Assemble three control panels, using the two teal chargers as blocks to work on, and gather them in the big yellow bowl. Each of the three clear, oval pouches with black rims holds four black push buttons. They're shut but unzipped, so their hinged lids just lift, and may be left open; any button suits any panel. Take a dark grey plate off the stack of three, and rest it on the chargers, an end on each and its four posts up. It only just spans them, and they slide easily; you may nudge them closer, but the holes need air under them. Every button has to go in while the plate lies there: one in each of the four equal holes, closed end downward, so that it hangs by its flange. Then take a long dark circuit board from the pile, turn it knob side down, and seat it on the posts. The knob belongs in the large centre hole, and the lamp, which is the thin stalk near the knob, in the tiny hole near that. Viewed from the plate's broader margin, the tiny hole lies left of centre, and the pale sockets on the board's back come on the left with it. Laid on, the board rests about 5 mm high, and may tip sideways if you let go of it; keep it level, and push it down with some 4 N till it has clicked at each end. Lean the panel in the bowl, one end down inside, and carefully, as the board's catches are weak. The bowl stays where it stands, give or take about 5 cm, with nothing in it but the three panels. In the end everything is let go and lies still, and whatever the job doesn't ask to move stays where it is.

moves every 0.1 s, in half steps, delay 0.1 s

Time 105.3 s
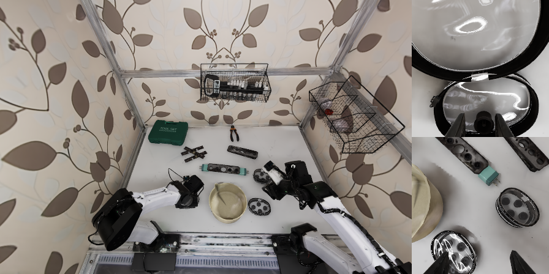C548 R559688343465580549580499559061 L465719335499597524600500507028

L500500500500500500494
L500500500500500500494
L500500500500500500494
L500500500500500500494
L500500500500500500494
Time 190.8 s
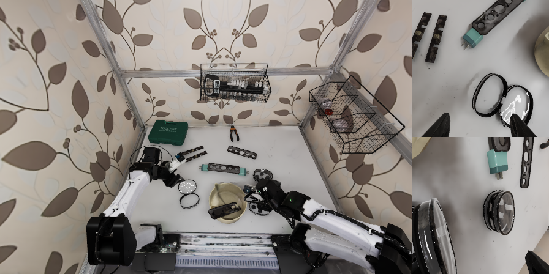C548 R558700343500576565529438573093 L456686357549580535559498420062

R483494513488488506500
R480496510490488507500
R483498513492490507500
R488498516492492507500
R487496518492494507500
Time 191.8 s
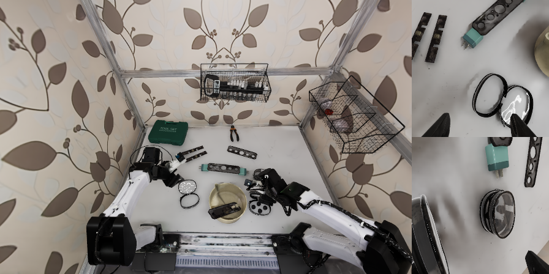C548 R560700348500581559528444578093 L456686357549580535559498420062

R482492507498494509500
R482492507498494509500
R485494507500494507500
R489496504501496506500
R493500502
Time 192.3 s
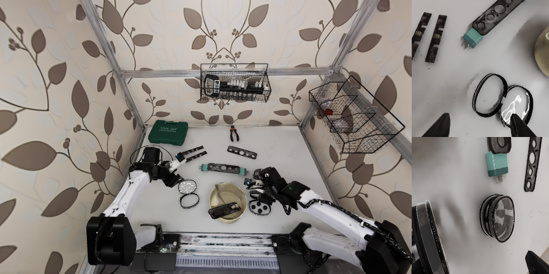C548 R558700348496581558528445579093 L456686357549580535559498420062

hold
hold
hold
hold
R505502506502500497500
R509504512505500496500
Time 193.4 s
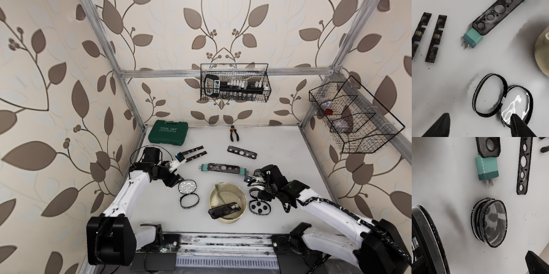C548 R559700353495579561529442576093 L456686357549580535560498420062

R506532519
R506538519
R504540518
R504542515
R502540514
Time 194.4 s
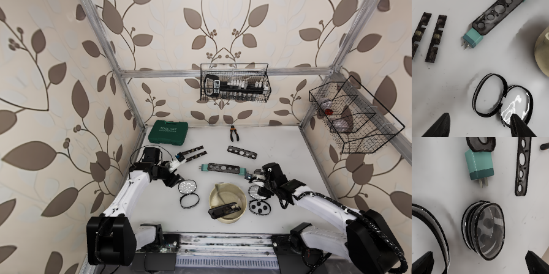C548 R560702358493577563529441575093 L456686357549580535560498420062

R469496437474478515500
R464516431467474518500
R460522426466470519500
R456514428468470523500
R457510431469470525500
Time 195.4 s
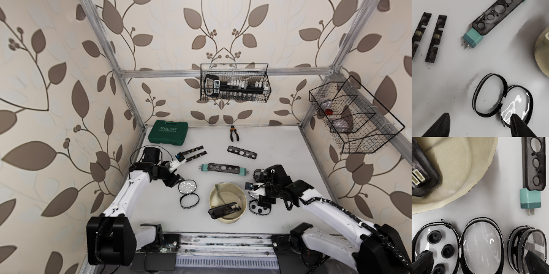C548 R549703341463585537517467593093 L456686357549580535560498420062

R482504464484486511500
R485504467486488509500
R485506467486488509500
R488506466486488509500
R488508466484488508500
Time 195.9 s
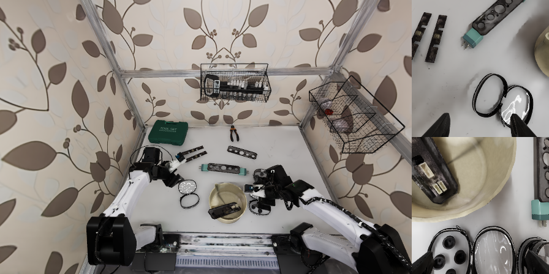C548 R545702337455584529512473596093 L456686357549580535560498420062

R491510468486490505500
R495510474488494503500
R498510476490496503500
R499510477492496501500
R501510478490496500500
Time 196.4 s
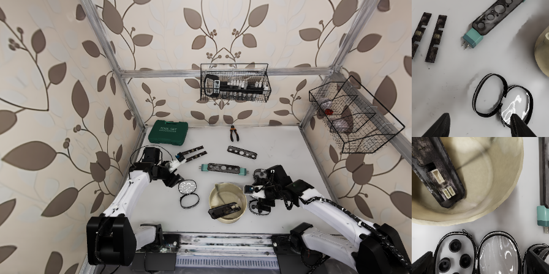C548 R544702336452584526510476597093 L456686357549580535560498420062

R501510478491496498500
R501510481493498500500
R501508486
R502506491
R501502496
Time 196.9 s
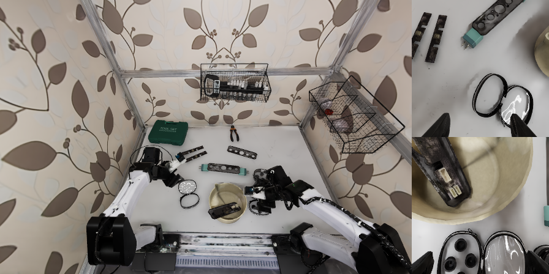C548 R544703334452585523509479597093 L456686357549580535560498420062

hold
hold
hold
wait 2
R514512498496504495495
R526524495493508490495
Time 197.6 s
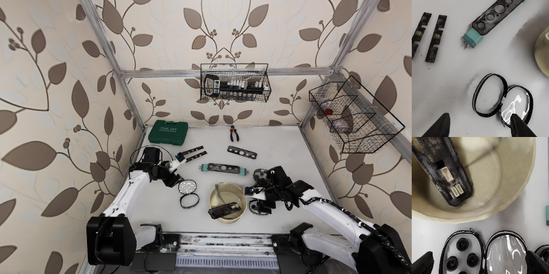C548 R544704333452585522509480597092 L456686357549580535560498420062

R539538491490512483494
R546542492488514479494
R548542496489514477494
R544536498490514480494
R538532498491512481494
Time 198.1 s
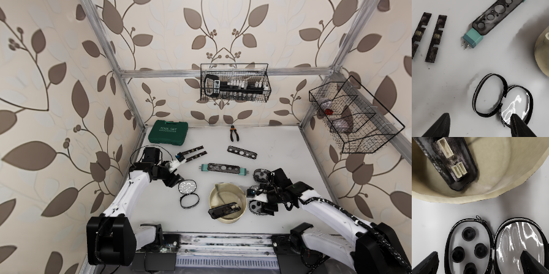C548 R550709331459589519513485598081 L456686357549580535560498420062

R532526497493510482494
R530524497493508485494
R528522499495508486494
R528522499495508486494
R526522499495508486494
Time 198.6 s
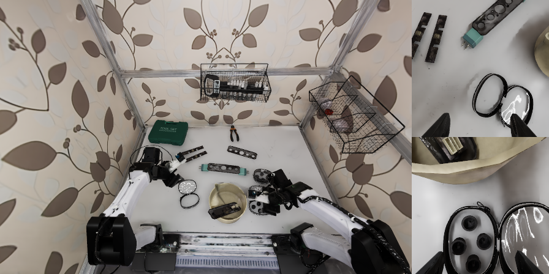C548 R554713330465592517517488598070 L456686357549580535560498420062

R526520499495508486494
R522516501496506489494
R519512501497506490494
R514508501499504492494
R512508501498504493494
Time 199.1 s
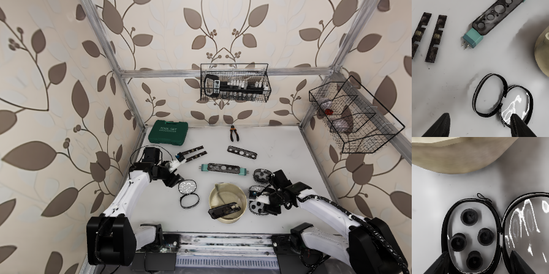C548 R556715330468593516518489598059 L456686357549580535560498420062

R512506501499504494494
R512506501499504494494
R510506500499504494494
R507504500498502496494
R504502501500502497494
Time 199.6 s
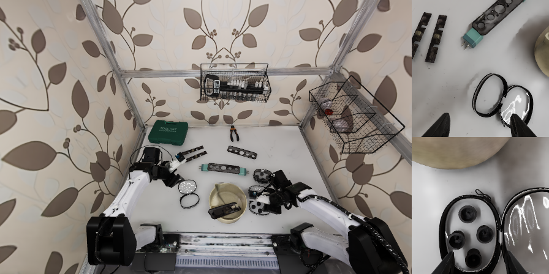C548 R557716330470594516519489597047 L456686357549580535560498420062

R502500501498500499494
R500498500500500500494
R499498502500500500494
R499498502502500501494
R498498503502500501494
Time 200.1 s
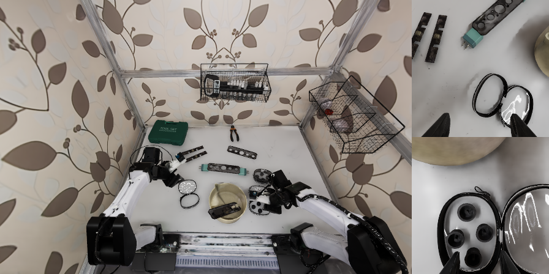C548 R558716330471594516520489597037 L456686357549580535560498420062

R498498503502500501494
R499498502502500501495
hold
hold
hold
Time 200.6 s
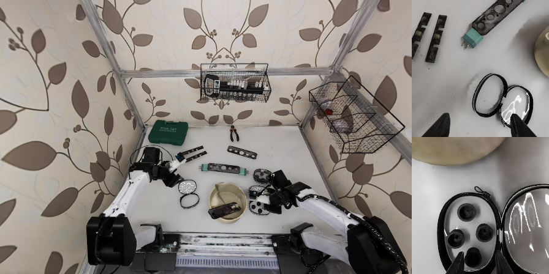C548 R558716330471594516520489597030 L456686357549580535560498420062

hold
R502506494494500498500
R504512491491500496500
R504514491490500497500
R504514491490500497500
R504514491490500497500
R504516488488500496500
R504518488486500495500
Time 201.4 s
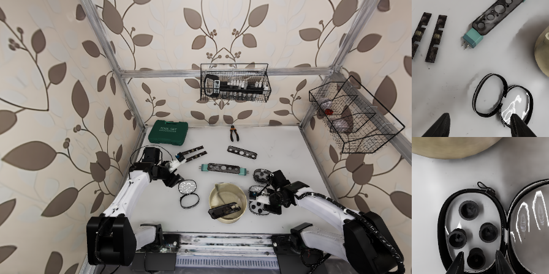C548 R558718329473596512520494598030 L456686357549580535560498420062

R503516490488500496500
R503510492492500497500
R500504497
R501502498
R501500498
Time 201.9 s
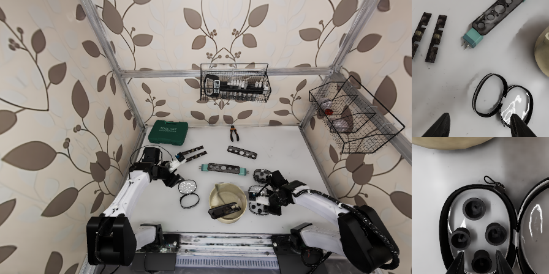C548 R559720327475597507520498598030 L456686357549580535560498420062

R501502498498500499495
R501502498497500500495
R501500498497500500494
R500500497498500499494
R498500499500498500494
R497498500500498500494
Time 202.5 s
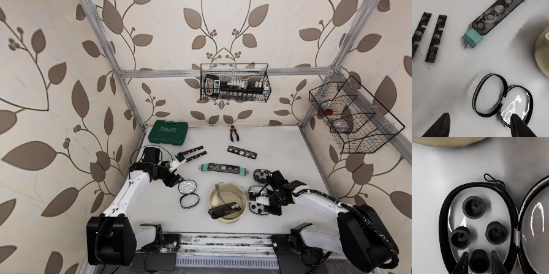C548 R559721327475597507521499598021 L456686357549580535560498420062

R499498502500500500495
R497498500500498500495
R494484511509500504507
R492470521520500507500
R485438531529500511500
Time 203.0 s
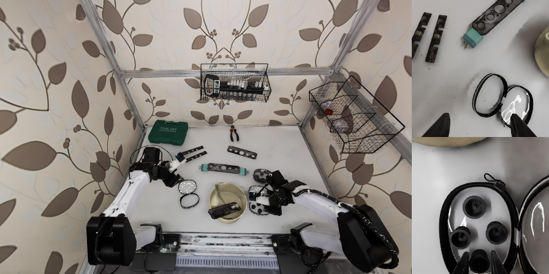C548 R559720327475597508521498598020 L456686357549580535560498420062

R480414537533500512500
R474388538521500508500
R472374534508502503500
R462402539
R456440540492504497500
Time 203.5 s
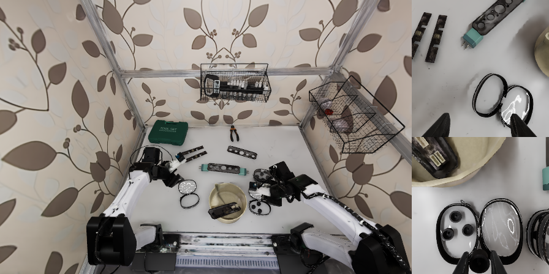C548 R554699336468592523521483596020 L456686357549580535560498420062

R454476538489506494500
R466486532494508495500
R459490542498508499500
R452496552500508500500
R438502564498506499500
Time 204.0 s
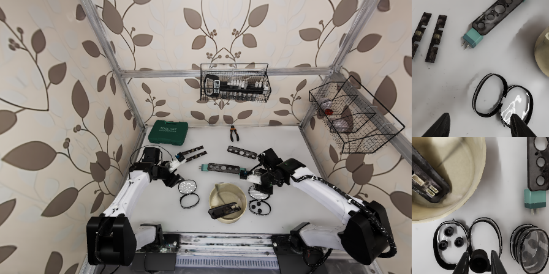C548 R544694344471594517522489597020 L456686357549580535560498420062

R450502555502506501500
R447500558504506501500
R445502561503506502500
R432506572502506501500
R448506556503506502500
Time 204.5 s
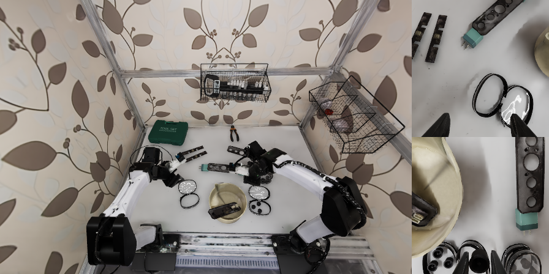C548 R535696354472595514523492597020 L456686357549580535560498420062

R448506554502506501500
R445506554
R433508567500504500500
R450510548
R454510546498504499500
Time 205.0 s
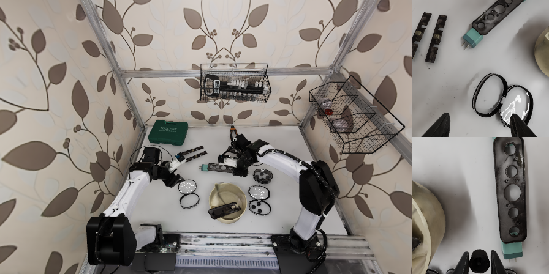C548 R522698367472595514525494597020 L456686357549580535560498420062

R451510546497504498500
R438512561497504498500
R452514544
R457520538497504498500
R457522538497504498500
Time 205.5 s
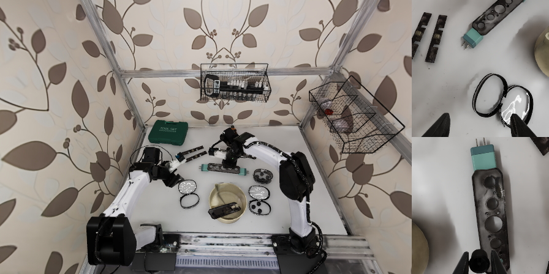C548 R513700376473595512526495596020 L456686357549580535560498420062

R448524546497504498500
R451526543
R469532525498504496500
R483536510
R492536504
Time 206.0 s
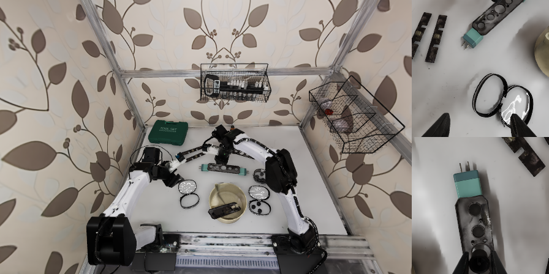C548 R504704384473596512528496596020 L456686357549580535560498420062

R491536506
R490536507
R488534509
R490534507
R490534507
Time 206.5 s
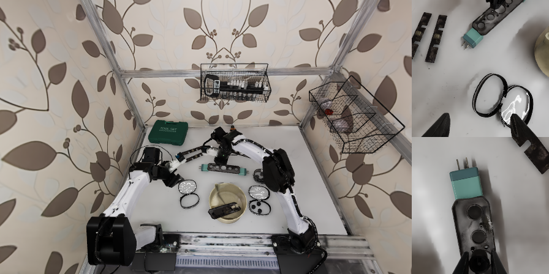C548 R504708385474596511528497596020 L456686357549580535560498420062

R490534507
R492532504
R493526502
R494520501
R494518501
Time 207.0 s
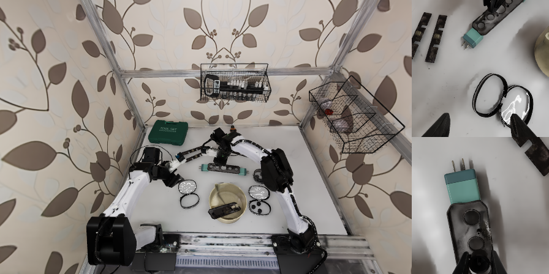C548 R503710386474596511529497596020 L456686357549580535560498420062

R496518499
R496518499
R497518498
R498514499
R500508500
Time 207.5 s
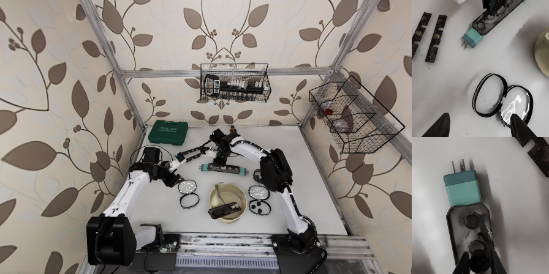C548 R502712385474596511528496596020 L456686357549580535560498420062

hold
hold
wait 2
R500502497496500499500
R499506494494498501500
R499508494494498501500
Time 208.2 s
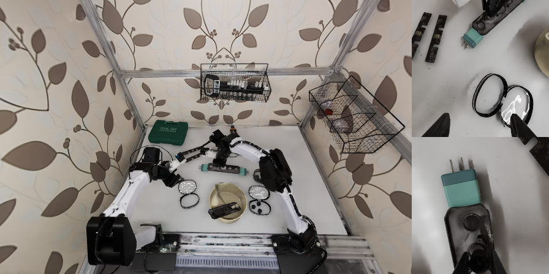C548 R502713386475596511529496596020 L456686357549580535560498420062

R498504496
hold
R498502496496500502500
R498502496
R498502496
R498502496
R498502496
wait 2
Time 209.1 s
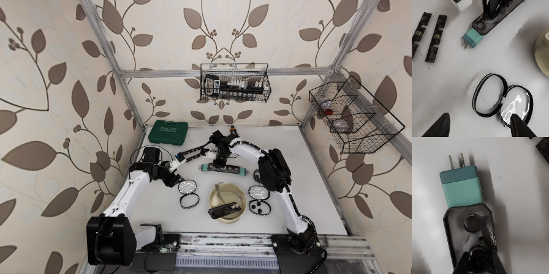C548 R503715385475596510529498596020 L456686357549580535560498420062

hold
R499496502
R499496502
R499496502
R499496502
R499496502
R499496502
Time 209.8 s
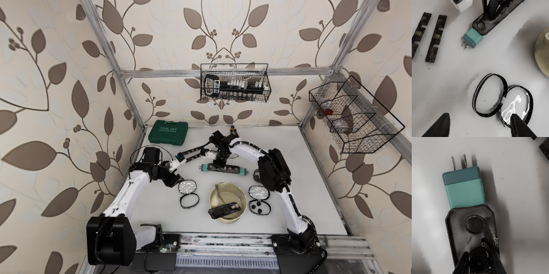C548 R502715385475596509529499596020 L456686357549580535560498420062

R498496503
hold
hold
hold
hold
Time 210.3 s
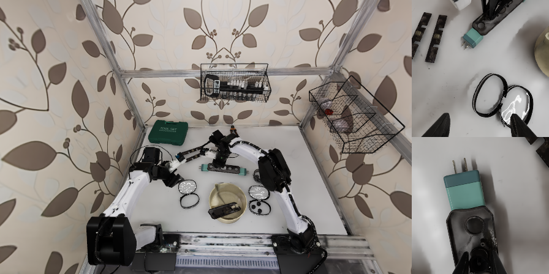C548 R502714385474596509528499596020 L456686357549580535560498420062

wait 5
R503500500
R503500500500500497500
R506500499
R506500499
R504500501
hold
hold
hold
R502500501501500498514
